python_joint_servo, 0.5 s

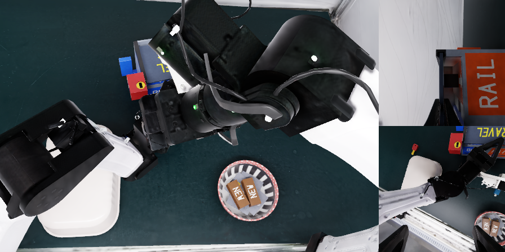R joints 54 91 107 -80 1 35, 208 -22 300, 27 35 -90, 36 -90 -24, 80. L joints -50 130 60 72 -26 91, 418 -68 118, 92 -40 1, 1 0 -100, 4. Camera 1 2 714, 43 -10 -90, -5 -99 9
right.servo_j([0.944, 1.588, 1.875, -1.399, 0.018, 0.611])
right.gripper.move(0.080)
left.servo_j([-0.866, 2.275, 1.044, 1.251, -0.447, 1.587])
left.gripper.move(0.004)

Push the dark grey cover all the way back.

left.servo_j([-0.844, 2.282, 1.066, 1.234, -0.422, 1.584])
left.gripper.move(0.000)
